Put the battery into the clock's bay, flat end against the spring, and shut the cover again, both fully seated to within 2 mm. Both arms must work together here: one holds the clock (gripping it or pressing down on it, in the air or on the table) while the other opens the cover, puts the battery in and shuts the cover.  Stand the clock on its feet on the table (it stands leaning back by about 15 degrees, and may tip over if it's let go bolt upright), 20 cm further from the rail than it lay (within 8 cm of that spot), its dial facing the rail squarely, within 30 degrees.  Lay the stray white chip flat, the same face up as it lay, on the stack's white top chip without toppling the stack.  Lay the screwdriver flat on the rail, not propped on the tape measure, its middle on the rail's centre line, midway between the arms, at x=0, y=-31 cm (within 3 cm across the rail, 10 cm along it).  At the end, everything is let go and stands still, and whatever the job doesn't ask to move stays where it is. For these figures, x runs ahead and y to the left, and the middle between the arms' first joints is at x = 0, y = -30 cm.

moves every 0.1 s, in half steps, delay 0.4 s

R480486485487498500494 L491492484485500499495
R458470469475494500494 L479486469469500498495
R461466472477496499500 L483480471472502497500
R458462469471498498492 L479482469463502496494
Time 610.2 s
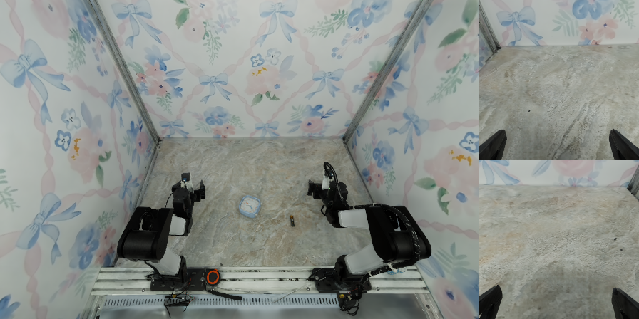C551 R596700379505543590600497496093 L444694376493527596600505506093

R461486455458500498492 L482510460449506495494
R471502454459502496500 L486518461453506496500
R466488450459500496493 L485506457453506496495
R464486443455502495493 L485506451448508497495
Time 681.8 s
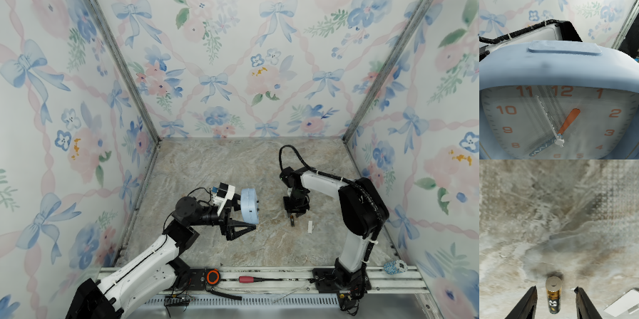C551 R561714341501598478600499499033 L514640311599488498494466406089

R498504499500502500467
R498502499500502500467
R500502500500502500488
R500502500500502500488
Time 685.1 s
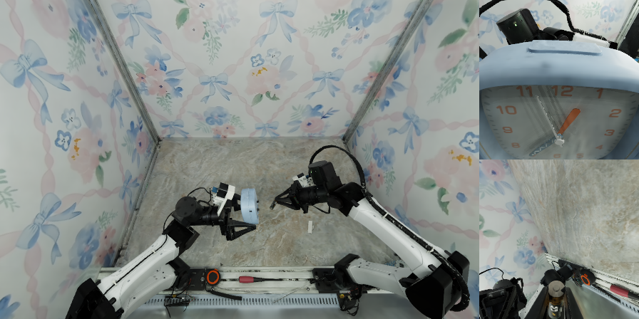C551 R535661333420558516549579464013 L514640311599488498494466406089

R461414455511486536490
R466438482511494525490
R475452500513500517490
R479462505514504513490
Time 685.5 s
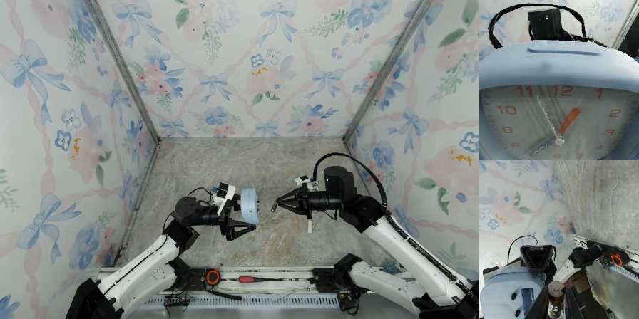C551 R532646323407535513530589466013 L514640311599488498494466406089

R483464507515504512490
R485464507516504510490
R485464507516504510490
R489462507516504510490
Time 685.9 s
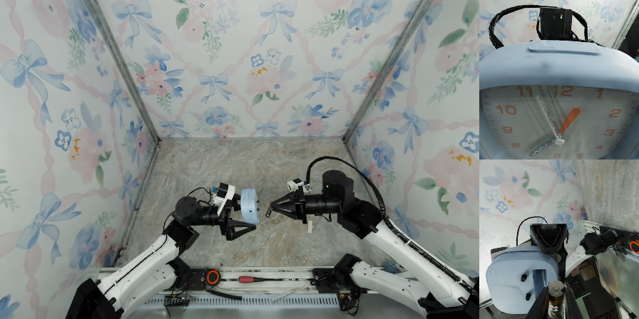C551 R526642318404528507524591466013 L514640311599488498494466406089

R495460509517504512490
R499458508517504512490
R500458506517504512490
R500460506515504512490
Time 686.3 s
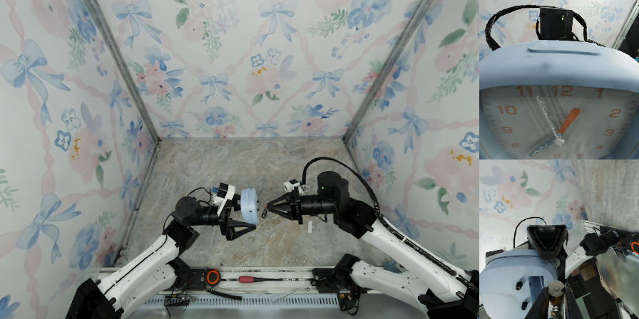C551 R523643318404528506524591466013 L514640311599488498494466406089

R501462504515504512490
R501464503514502509490
R502472501510502508490
R503480499507500504490
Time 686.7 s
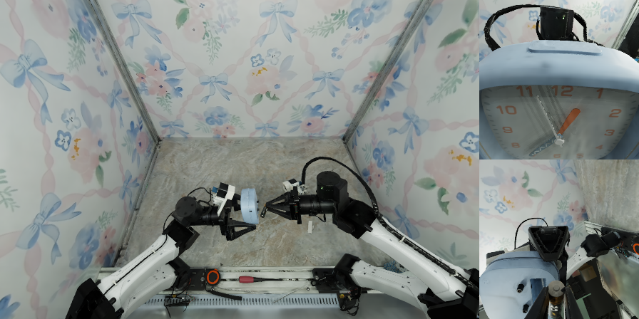C551 R523642318404527508523591466013 L514640311599488498494466406089

R502486501
R500490500
R500492500
R500492500
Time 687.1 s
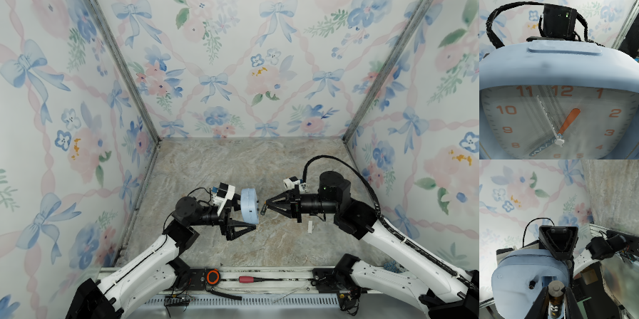C551 R523639319403524510520593470013 L514640311599488498494466406089

R500496500
hold
hold
hold
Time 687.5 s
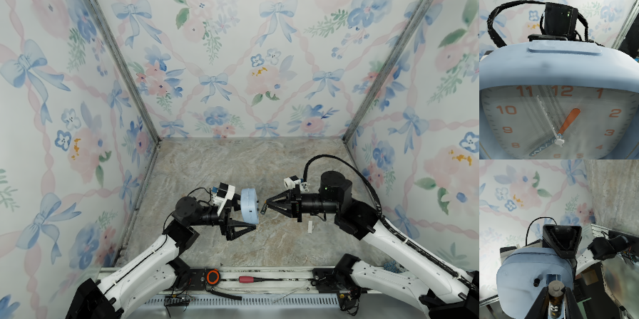C551 R523638319403523510519594471013 L514640311599488498494466406089

R494502498
R489502496497500501490
R486502497
R489502501
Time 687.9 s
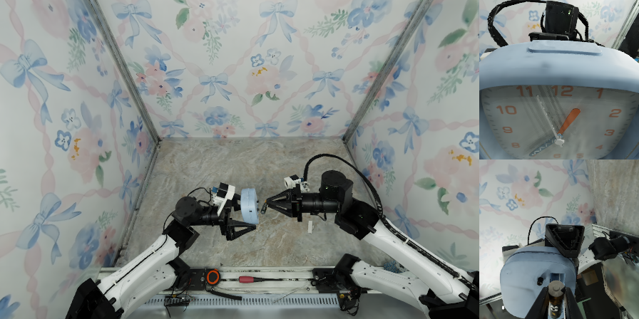C551 R523637319403522510519594472013 L514640311599488498494466406089

R494504506
R496504507494504500490
R496504505494502500490
R496504505
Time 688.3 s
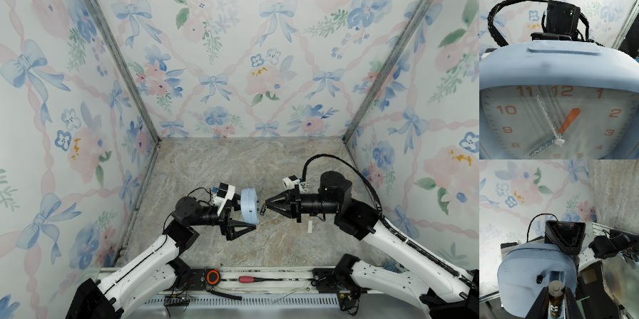C551 R522637318403522509519594473013 L514640311599488498494466406089

R497502503
hold
hold
hold
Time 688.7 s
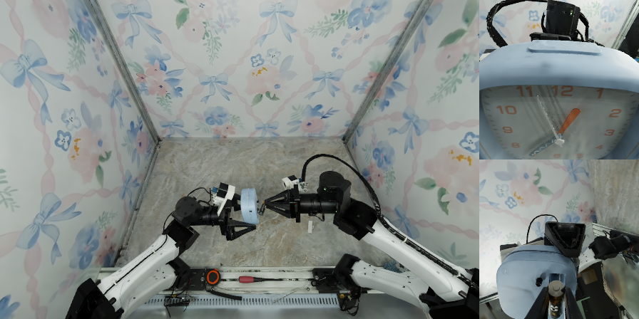C551 R521637318403522509519594472013 L514640311599488498494466406089

hold
hold
R492504499
R486504497
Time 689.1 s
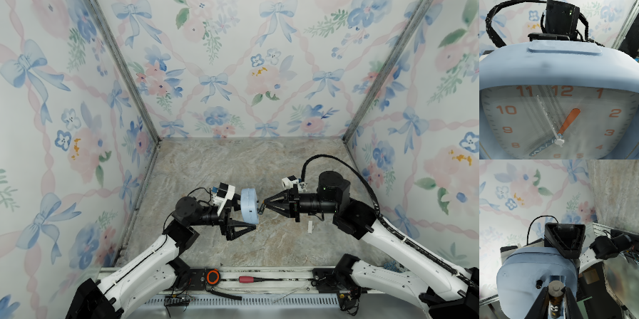C551 R521637319403522510519594471013 L514640311599488498494466406089

R483504494
R483504494501500498490
R489498488
R495496484
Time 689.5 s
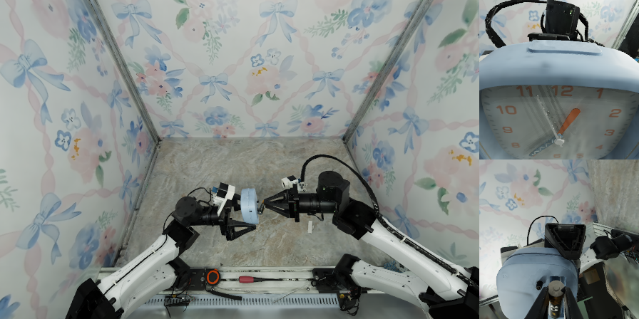C551 R520638318403522509519594470013 L514640311599488498494466406089

R499490478
R503488473
R504490476
R505492480 L501502504
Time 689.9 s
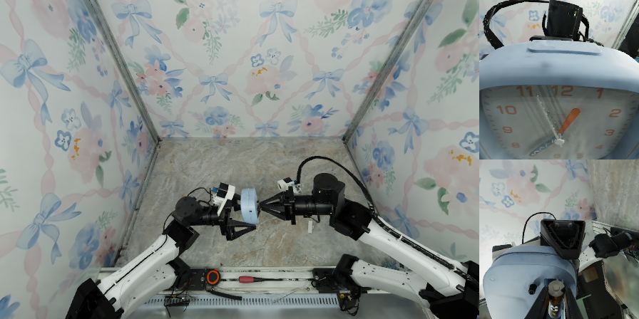C551 R518638317403523508520594471013 L514640311599488498494466406089

R501494484497486503490 L502502507
R496496486496474507490 L502504505
R493496485494464511490 L502504505
R488496481494456513490 L502502507
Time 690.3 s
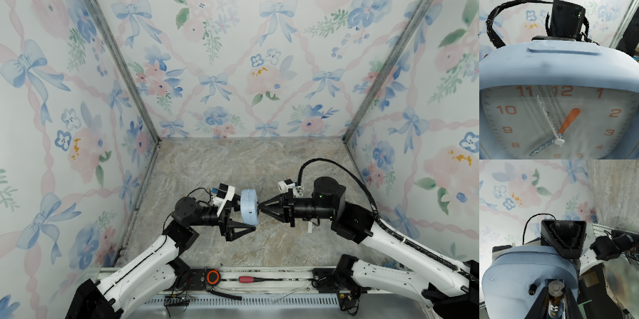C551 R517638315404523512519594471013 L513639310599488496492467406089

R489496477496462511490
R491494471499470508490 L501502496
R493494466500476506490 L501500490
R500492470502482505490 L501500492
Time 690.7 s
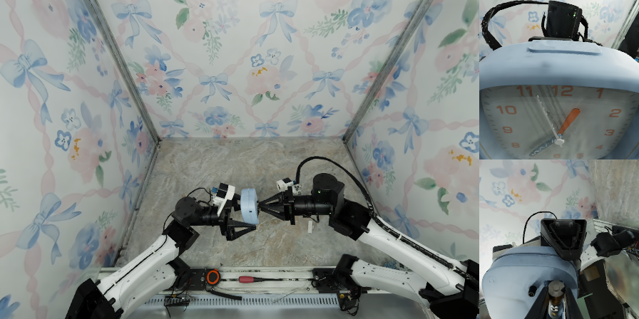C551 R517638317403522506519593469013 L513639311599487498494466406089

R498494474502484505490 L502500494
R498494474502484505490 L501502496
R499496485503488503490
R501500496504492501490
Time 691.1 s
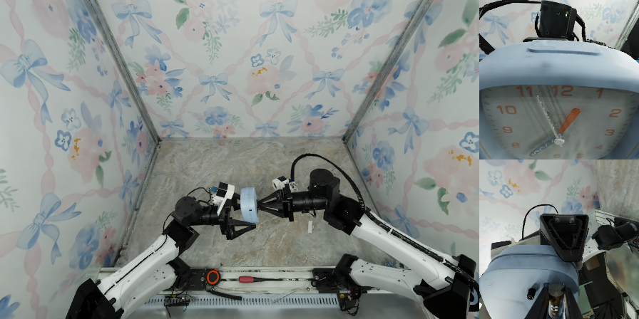C551 R516638317402519498519593469013 L513640312599488499495466406089

R502504505
R502506511502498501490 L501502504
R502506513 L501502504
R502508518501504498490 L501502504
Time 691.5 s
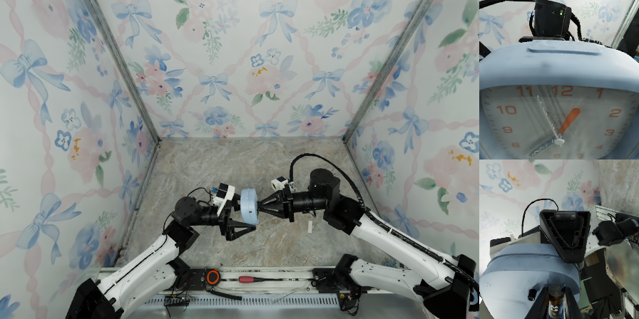C551 R516637316402518495519594470013 L513639310599487497493467406089

R503508522501506496490
R504508525501506496490
R503508522503508497490
R502506518503508497490
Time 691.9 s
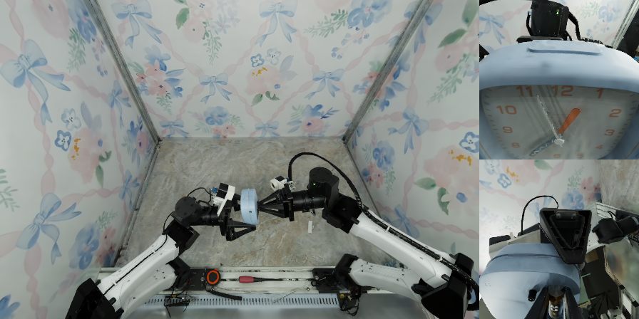C551 R516638316402517492519594471013 L514639311599487497493466406089

R502504518503508497490
R502504518503508497490
R502504518501508498490
R501504515501508498490
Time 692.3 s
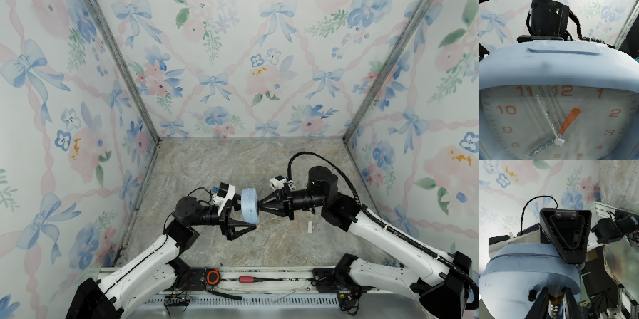C551 R516638317402517491519594471013 L514640311599488498494465406089

R502504513501508498490
R502504513501506498490
R501504511501506498490
R501502511 L499498497
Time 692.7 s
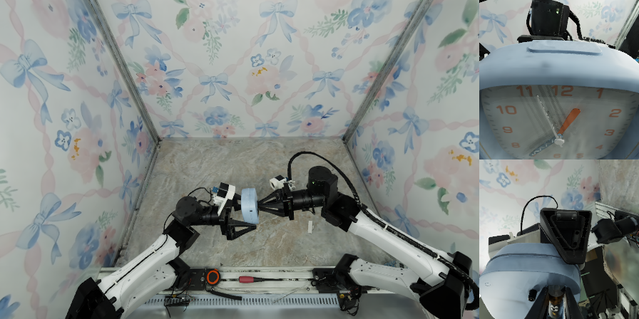C551 R516638317402517491519594471013 L514640311599488498494465406089

R501502509 L499498496
R502502507 L499498496
R500504506 L499498496
R500504506 L499498496
R501504504 L500498494
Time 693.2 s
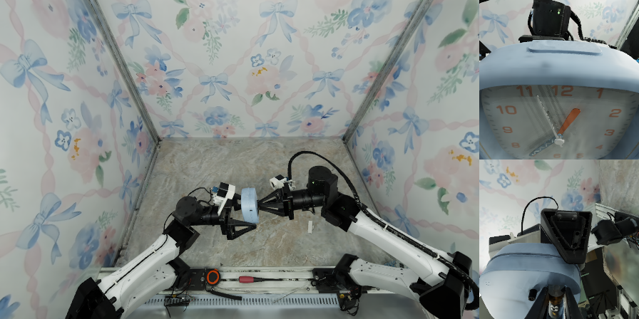C551 R516638317402517492519594472013 L514640312599488499495465406089

R501504504 L499498496
R501502504 L499498496
R501502504 L499498496
L501498492
L501498492
L500498494
L500498494
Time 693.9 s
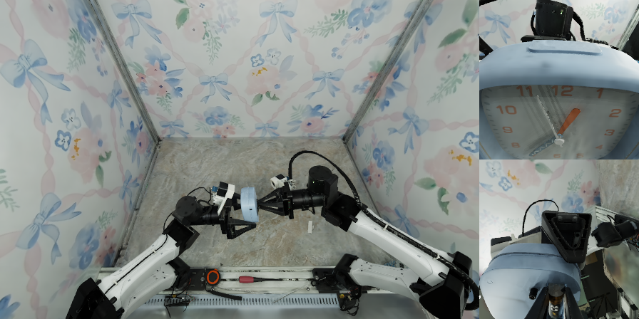C551 R516638318402518493519594472013 L513640312599488500496465406089

L500498494
L500498494
L500498494
R501502498498500499514 L500498494
R501502498498500499508 L500498494
R500502500498500499505 L500498494
R501498492 L500500506
R498496487499494502500 L500500513498494499490
R498496487499494502500 L500500513498494499490
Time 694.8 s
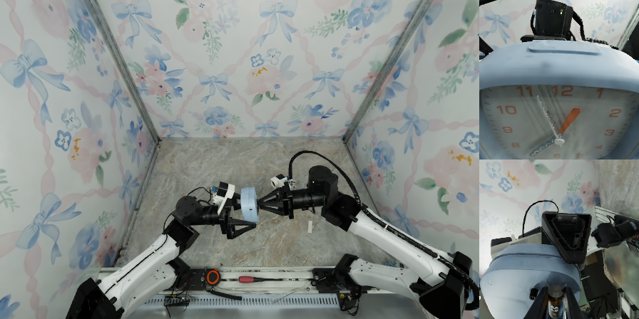C551 R516639319402518495519594471018 L514640312599488499494465406089

R499498489499494502500 L500500513498494499490
R506498502 L500500513498494499490
R513500513 L499500510
R521496507 L499500510
R526494498 L499502508
R521490488504494501500 L500502506
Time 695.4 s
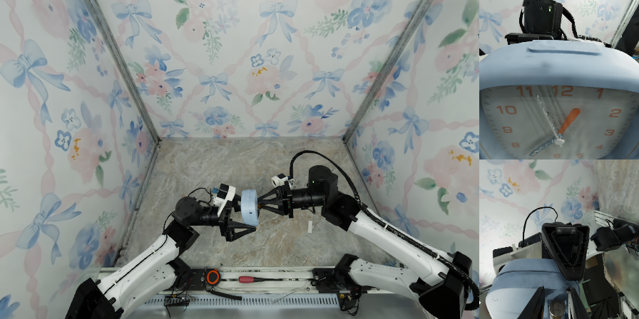C551 R516639320402519496519594471020 L514640310599488495492466406089

R516486478504494501487 L501502504
R511486474504494501487
R508486471504494501495
R507486473504496501500
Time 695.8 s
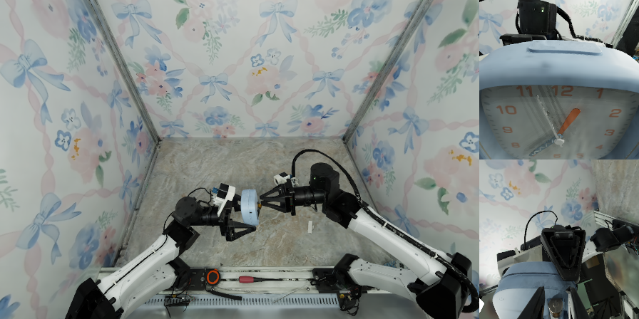C551 R519640322402519496519593469020 L514640310599488496492466406089

R500490477
R493492478
R493496485
R496498492
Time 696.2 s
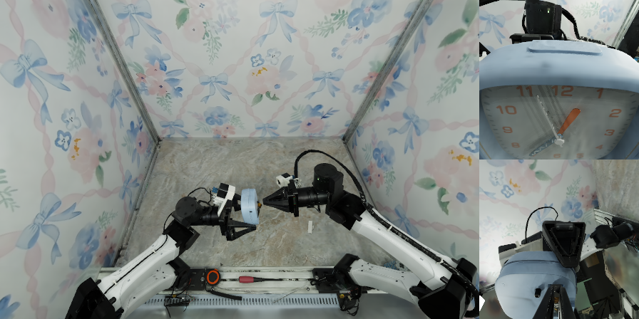C551 R520638320402518496519593469005 L514640311599488497493466406089

R499496497
R501496496
R501496496
R499496496
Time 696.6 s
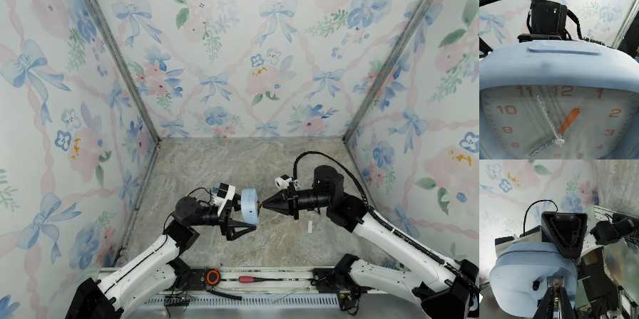C551 R519638317402518494519593470005 L514640311599487497493466406089

R499496496
R501496496
R503496499
R501498498
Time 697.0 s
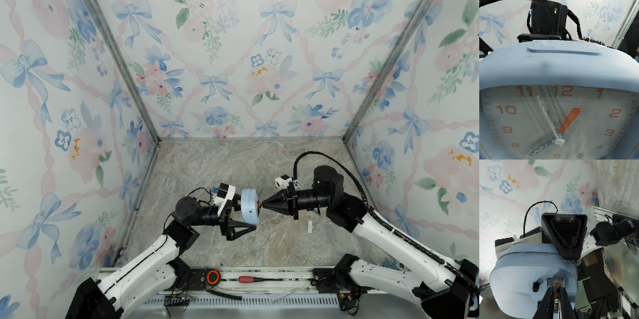C551 R519638318402519495519593470005 L514640311599488497493466406089

hold
hold
hold
R492504499
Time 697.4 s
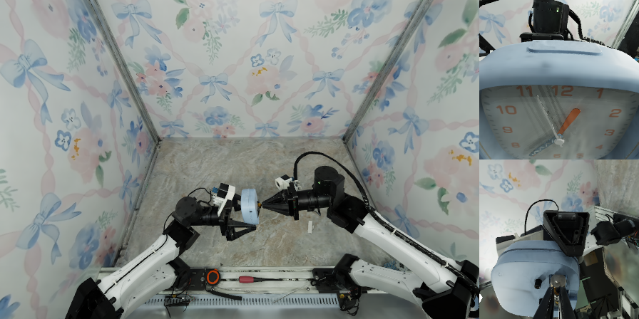C551 R519637317402518495519594471005 L514640311599488497493466406089

R484506497
R479506495
R478506497
R482508502
R483508500
R480510497
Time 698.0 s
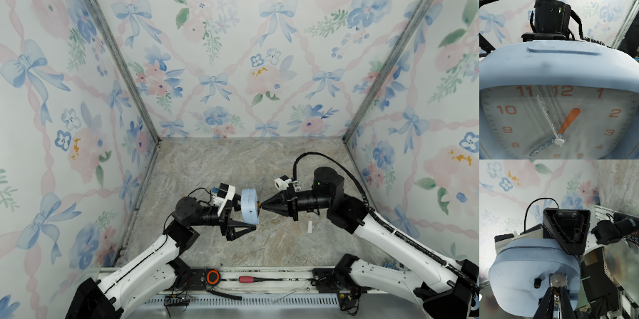C551 R518637316402518494519594471005 L514640311599488497493466406089

R480510495
R480510495
R480512495
R482512496
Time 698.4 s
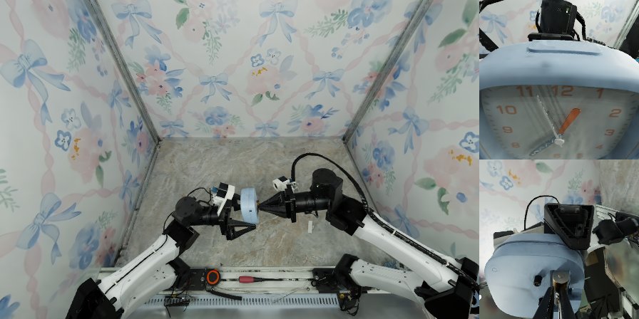C551 R517636315402518495518594471005 L513640311599488498494466406089

R485512499
R490510503
R489510501500498500496
R489510501
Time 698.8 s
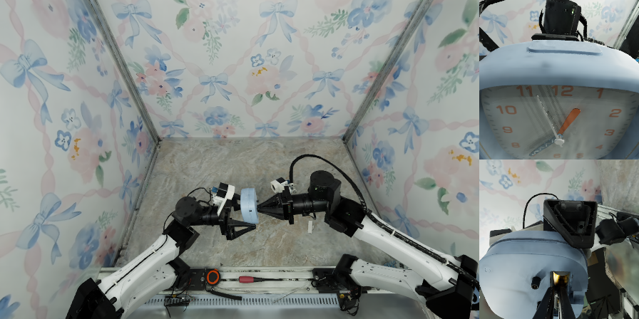C551 R515636313402518495518594471005 L513640311599488498494466406089

R489510501
R489510501
R491510501
R491510501
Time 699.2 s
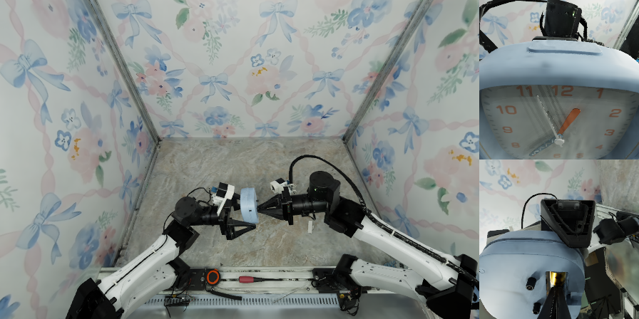C551 R515636313402518495519594471000 L513640312599487499494466406089

R489510501
R489510501
R491510501
R491510501
R489510501
R491510501
R491510501
R520506505
R550504509503500499500
R576502507503500497500
R564506499
R541536510507498486500
R525564532513504475500
R518566540513506475500
R517568548521510471500
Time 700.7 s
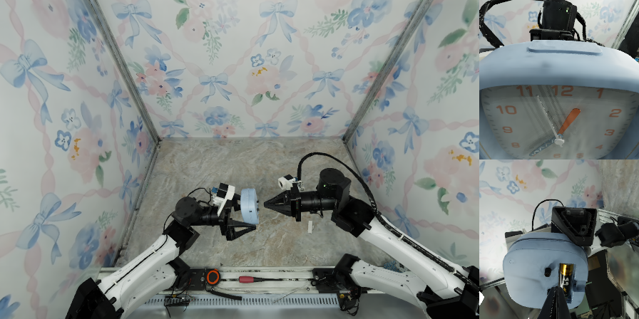C551 R522634316401516500516595472000 L514640311599487498493466406089

R516566552526510469500
R513554547524508472500
R519562551526508467500
R524568553528508463500
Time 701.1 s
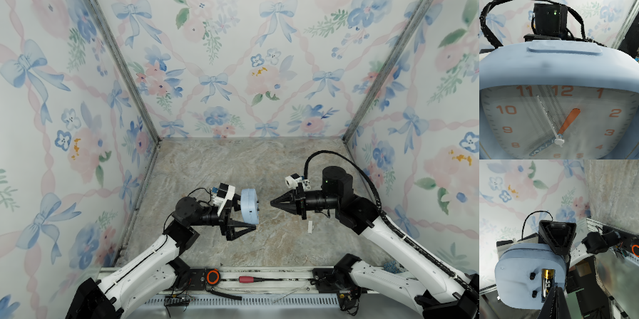C551 R526641320403525504524594476000 L514640311599488497493466406089

R523556544524506468500
R530564542523502464500
R537570540523498457500
R531554532519498464500
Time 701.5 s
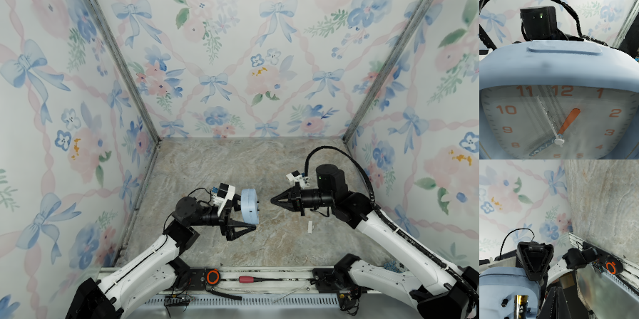C551 R528649327408538511536592484000 L514640311599488497493465406089

R538562526517492462500
R543566523519488456500
R551574524519484450500
R552580520518480447500
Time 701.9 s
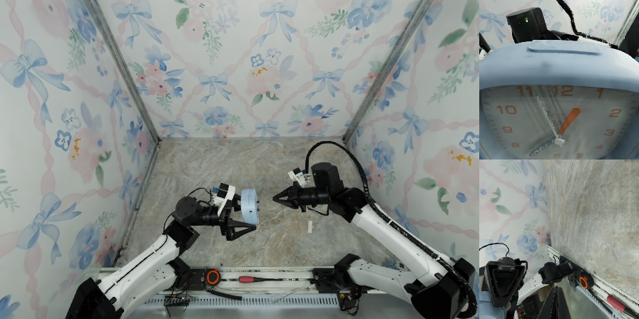C551 R532658333416551518551586493000 L514640311599488497493465406089

R555578513516476446500
R557576507514472446500
R556572502513470445514
R557568501510468446509
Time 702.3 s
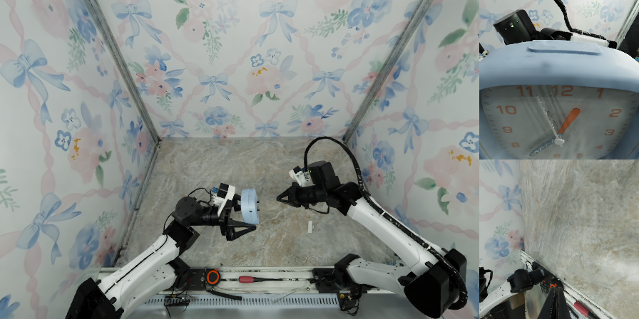C551 R537667337427565520567575503000 L514640311599488497493465406089

R558566497507464448515
R558564492505462449508
R557560488503462448516
R558556486502460450511
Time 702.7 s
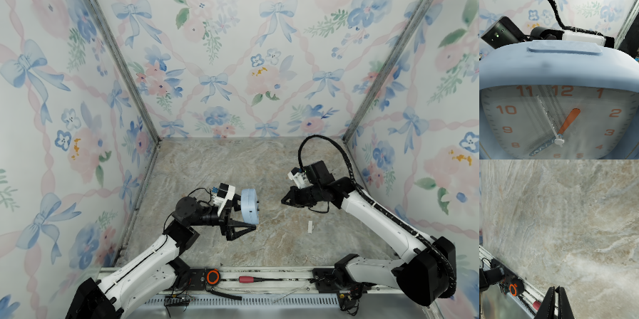C551 R544677339442580518582555517007 L514640311599488497493465406089

R555552483500458451515
R555548481497458453510
R553546476495456452515
R551544473493454453510
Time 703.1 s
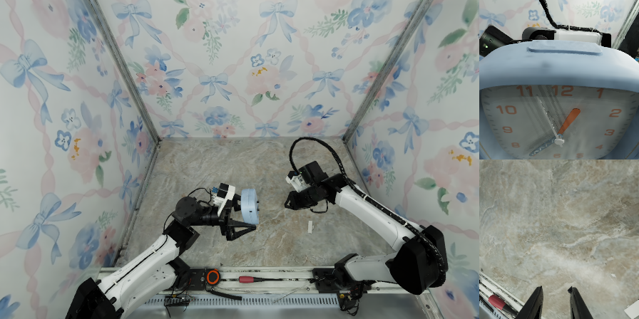C551 R551686340460591514588534533026 L514640311599488497493465406089

R552538471490452454514
R552534471488452456510
R553528469485452459514
R551524469482452460509
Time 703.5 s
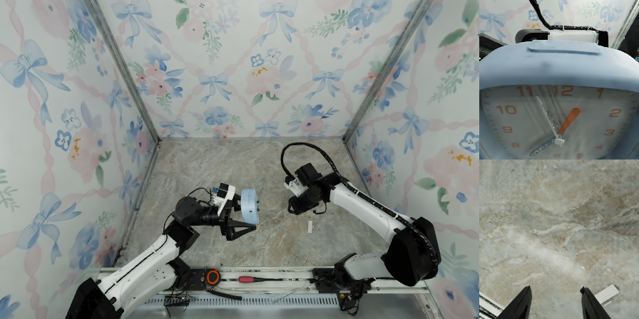C551 R558692339478597510586515550045 L514640311599488497493465406089

R552520467478450459513
R552516465476450460509
R554514466474450459508
R555510464473450461500
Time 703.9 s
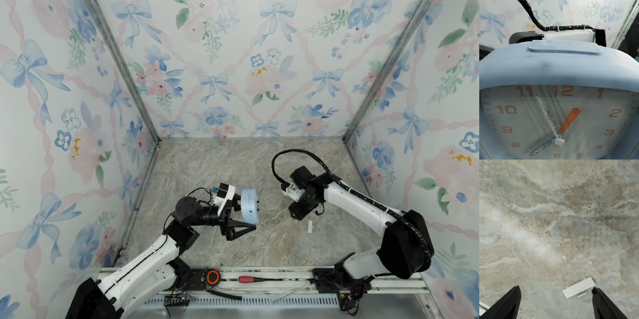C551 R563696337494600505574501567063 L514640311599488497493465406089

R555510464471450461500
R555508464469448462500
R547516468471460467500
R540522469475470474500
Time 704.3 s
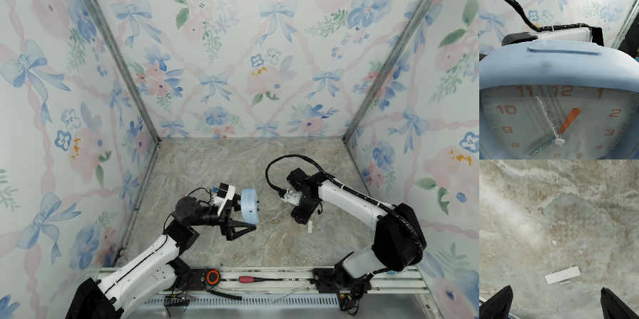C551 R568699335510600500557494582075 L514640311599488497493465406089

R531524471477478480500
R529526470479484482500
R527528469480488485500
R525528471482490485500
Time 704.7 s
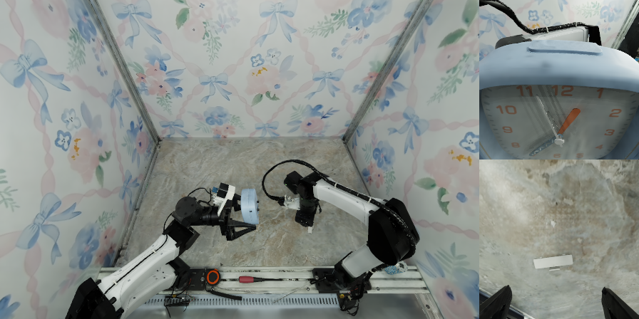C551 R573700334523597497538494592076 L514640311599488497493465406089

R525528471481490487500
R524528472481490487500
R522522472483492488500
R521516471483494488500
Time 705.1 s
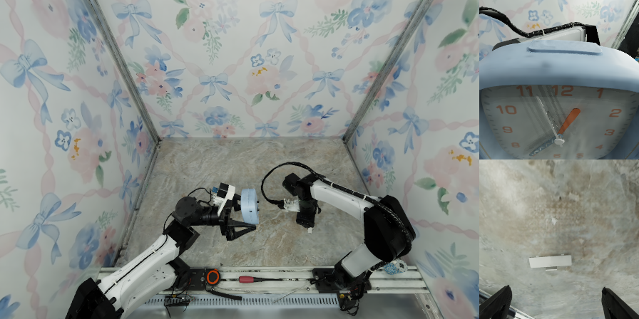C551 R574703334527596496532495595076 L514640311599488497493465406089

R521512471485496488500
R521512471483496488500
R521512469482496490500
R521510469482496490500
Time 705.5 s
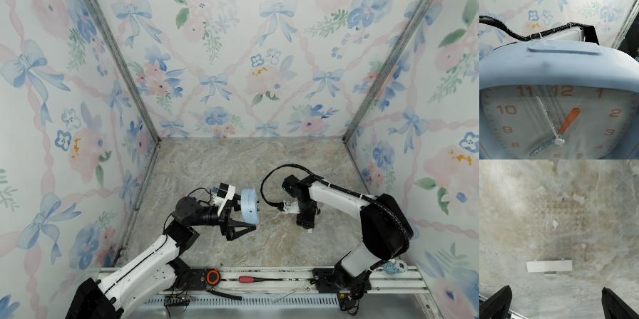C551 R575705334529596496529496596076 L514640311599488497493465406089

R521508471484496490500
R516502478488498492500
R512500485493500496500
R507498492
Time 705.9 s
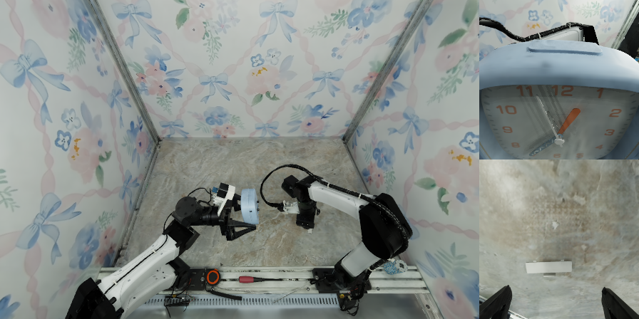C551 R575706333530595495528496596076 L514640311599488497493465406089

R504498495
hold
hold
hold
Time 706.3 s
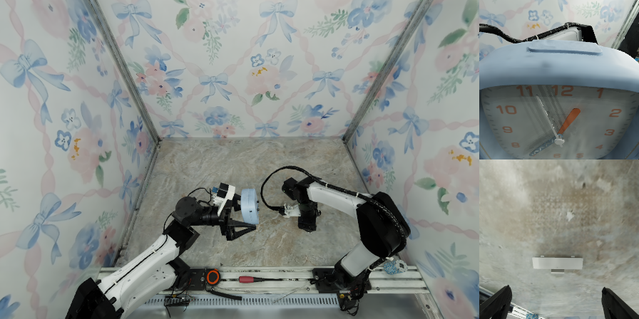C551 R577707330533594490527501596076 L514640311599488497493465406089

hold
R502512501
R506524502
R507530504
R502530511
R499524516
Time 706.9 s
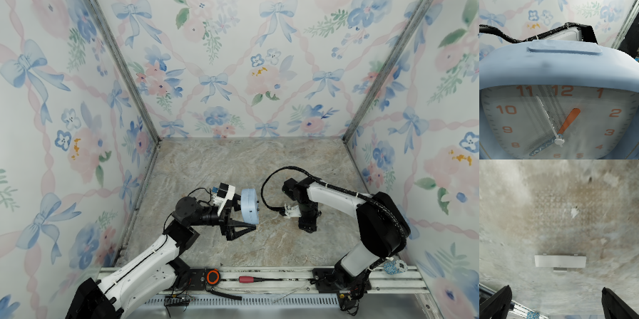C551 R578707330534594489527501596076 L514640311599488497493465406089

R497524516
R497524514
R498526512
R498526512
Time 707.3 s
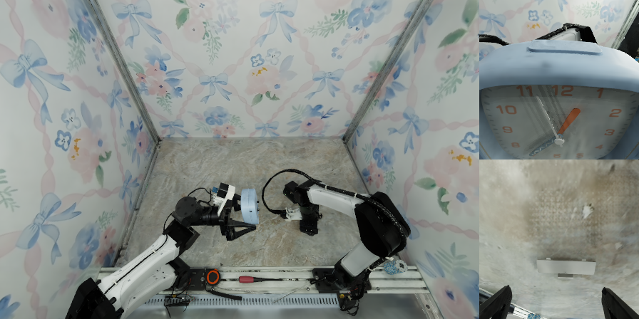C551 R579710328534593488527503596076 L514640311599488497493465406089

R497520514
R497514516
R495508513
R496508511
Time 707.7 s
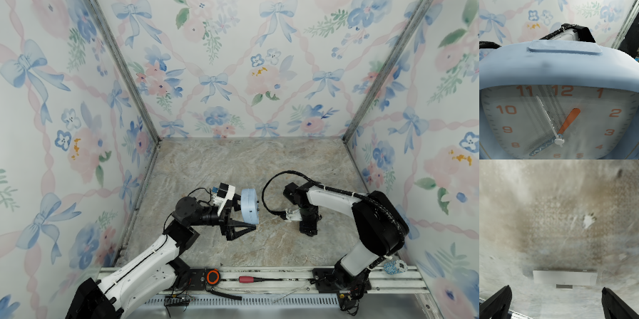C551 R580713328534593488527502596076 L514640311599488497493465406089

R496506511
R497506509
R497506508
R498504506
